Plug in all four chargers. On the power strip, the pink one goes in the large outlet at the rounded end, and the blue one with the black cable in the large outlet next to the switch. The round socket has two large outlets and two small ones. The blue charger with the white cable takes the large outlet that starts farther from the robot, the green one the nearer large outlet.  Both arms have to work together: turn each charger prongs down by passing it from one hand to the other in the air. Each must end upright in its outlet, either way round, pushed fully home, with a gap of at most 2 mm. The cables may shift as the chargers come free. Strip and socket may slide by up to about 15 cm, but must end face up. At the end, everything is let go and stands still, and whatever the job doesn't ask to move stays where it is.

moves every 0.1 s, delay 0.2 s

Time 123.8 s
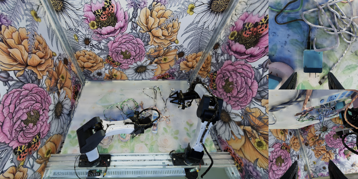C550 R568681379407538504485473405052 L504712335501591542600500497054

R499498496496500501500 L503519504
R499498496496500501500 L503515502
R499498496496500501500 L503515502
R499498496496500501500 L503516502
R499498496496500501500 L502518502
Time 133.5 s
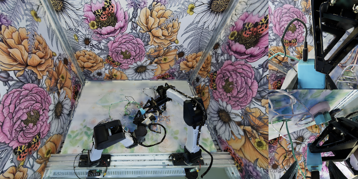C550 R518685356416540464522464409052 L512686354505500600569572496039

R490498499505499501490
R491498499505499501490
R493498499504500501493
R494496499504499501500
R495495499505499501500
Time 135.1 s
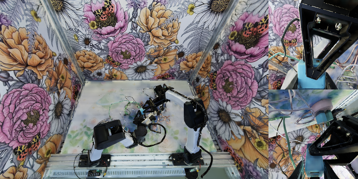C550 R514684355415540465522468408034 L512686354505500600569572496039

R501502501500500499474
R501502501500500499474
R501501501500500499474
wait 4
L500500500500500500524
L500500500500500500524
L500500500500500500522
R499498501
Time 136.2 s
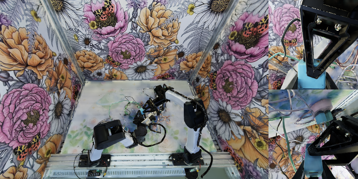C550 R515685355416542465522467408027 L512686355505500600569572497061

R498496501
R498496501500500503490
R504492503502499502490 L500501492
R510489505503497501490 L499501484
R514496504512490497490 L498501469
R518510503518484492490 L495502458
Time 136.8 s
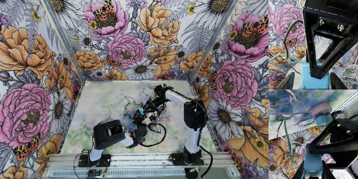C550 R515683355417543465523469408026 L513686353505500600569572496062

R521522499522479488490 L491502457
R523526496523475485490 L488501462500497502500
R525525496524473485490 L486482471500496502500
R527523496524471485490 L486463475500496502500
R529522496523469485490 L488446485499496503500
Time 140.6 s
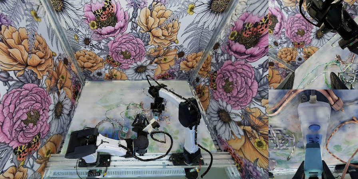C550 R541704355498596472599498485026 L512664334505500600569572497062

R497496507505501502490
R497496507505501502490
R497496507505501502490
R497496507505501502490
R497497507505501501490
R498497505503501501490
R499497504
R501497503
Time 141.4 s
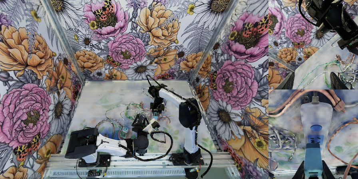C550 R540704356497597474599499485026 L512664334505500600569572497062

R501497502
R501497502
R501498501
R502498498
R501498497
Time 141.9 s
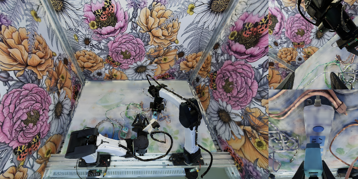C550 R540704357496597477599501484026 L512664334505500600569572497062

R501498497
R501498497
R501498497
R501498497
R501498498
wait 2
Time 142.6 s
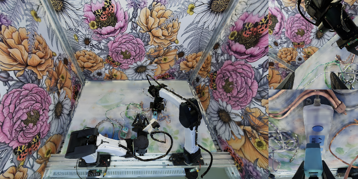C550 R540704357496597476599500484026 L512664334505500600569572497062

hold
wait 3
R501501503
R502501505
R502501505
R502502503
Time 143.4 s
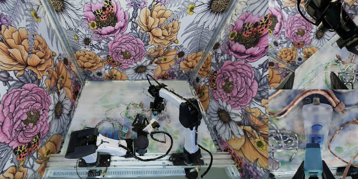C550 R540703357496597476599500484026 L512664334505500600569572497062

R502504501
R502505500
R501505501
R501505501
R501505501
R501505501
R501505500
R500504500
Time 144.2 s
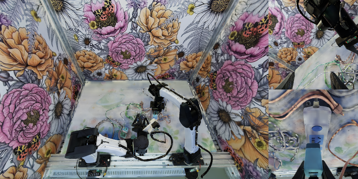C550 R541702358496597477599500484026 L512664334505500600569572497062

R500503500
hold
hold
hold
hold
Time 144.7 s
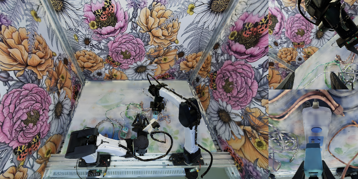C550 R541703358497597476599500484026 L512664334505500600569572497062

hold
R499500501
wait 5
R500501500
R500503499
R500504499499500499490
R500505499
R500506499
R500506499498500499490
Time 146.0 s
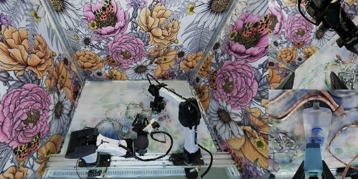C550 R541704358497597475599499484026 L512664334505500600569572497062

R500505499
R500504499
hold
hold
hold
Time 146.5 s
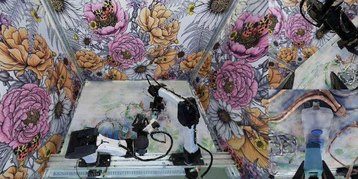C550 R541706358498596474599498484026 L512664334505500600569572497062

hold
hold
hold
R500503501500500500507
R500506501
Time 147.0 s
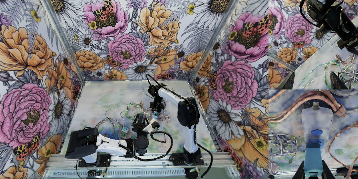C550 R541706358498596474599498484026 L512664334505500600569572497062

R501511502
R502516503500500499500
R502515503
R502516503501500498500
R502518503
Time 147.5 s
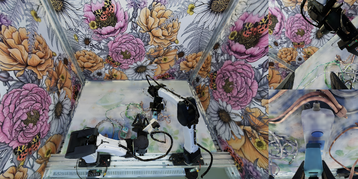C550 R541707358498596473599498484026 L512664334505500600569572497062

R503521504
R503521504
R503524504501499497500
R504526504500499497500
R504526504500499496500
R504522504501500497500
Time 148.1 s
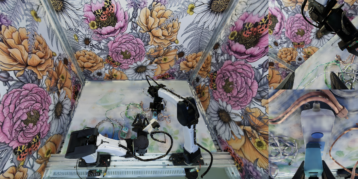C550 R541708359498596474599498484027 L512664334505500600569572497062

R504522504501499497500
R504522503500499497500
R504522503500499497500
R504522503500499497500
R504522503500499497500
R504522503500499497500
R504522503500499497500
R504522503500499497500
R504522503500499497500
R504522503500499497500
R504522503500499497500
R503515502500500498508
R502507502501500499500
R501505502
R500502502501500500500
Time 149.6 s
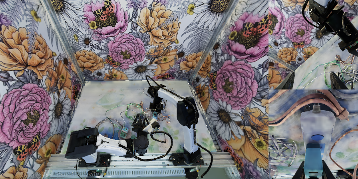C550 R541708359498596474599498484027 L512664334505500600569572497062

R500502502501500500517
R500502502501500500517
R500502502501500500511
R500502502
R500502502
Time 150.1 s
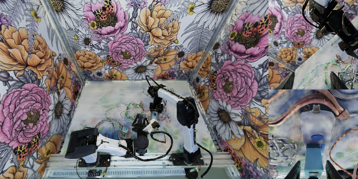C550 R541708359498596474599498484043 L512664334505500600569572497062

R500502502
R500495504
R501489506
R502476511
R504465514
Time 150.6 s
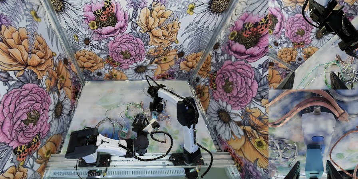C550 R540708360498597475599498484044 L512664334505500600569572497062

R514453516503499501516
R524446515507499503516
R539445511509499503508
R548442512513499504500
R535451506512498503500
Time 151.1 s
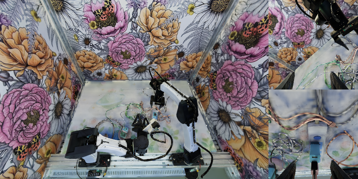C550 R545695370494598482599503483059 L512664334505500600569572497062

R519464501509497502500
R504480497504496501500
R497488496502496501500
R497489497502497501500
R496490497502498502500
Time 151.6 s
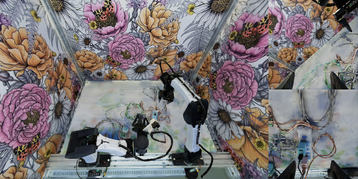C550 R555685372493599490598505483059 L512664334505500600569572497062

R497490498502498502500
R498492498
R499492499
R499494499
R499497499
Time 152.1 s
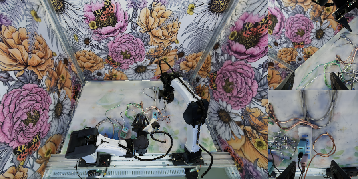C550 R555683372493599491599506485059 L512664334505500600569572497062

hold
hold
hold
hold
hold
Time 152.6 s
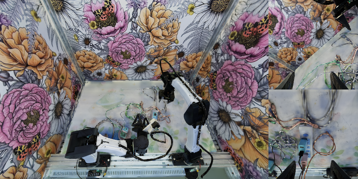C550 R555682372492599492599507485059 L512664334505500600569572497062

hold
hold
hold
hold
hold
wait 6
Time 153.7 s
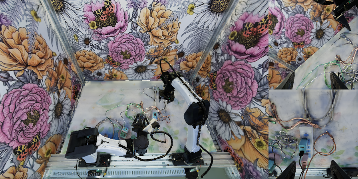C550 R554682372491599492599507485059 L512664334505500600569572497062

done
